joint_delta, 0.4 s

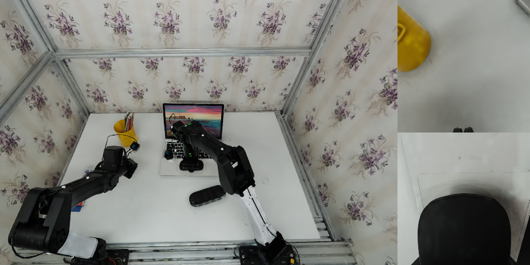R joints 35 139 123 -76 1 -51, 372 -30 42, -1 -2 -100, 100 -6 -1, 57. L joints -10 87 38 6 -1 25, 380 245 68, 72 -9 -68, -41 -85 -33, 0. Camera -130 -41 876, 64 -2 -77, -3 -100 1

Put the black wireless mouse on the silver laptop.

R506520512519495500488 L486513538448513528500
